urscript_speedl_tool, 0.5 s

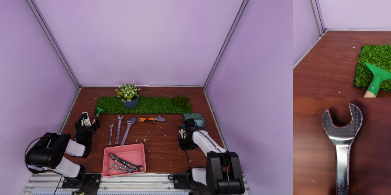R 236 866 317, -1 100 5, 99 0 17, 18. L -396 772 479, -28 14 95, 96 12 26, 93. Camera 886, -1 76 65, 100 1 0

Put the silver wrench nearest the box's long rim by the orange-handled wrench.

speedl(in_tool([-0.006, -0.129, -0.098, 0.24, 0.07, -0.40]), a=5) # right
rq_move(209) # right
speedl(in_tool([0.000, 0.000, 0.000, 0.00, 0.00, 0.00]), a=5) # left
rq_move(0) # left
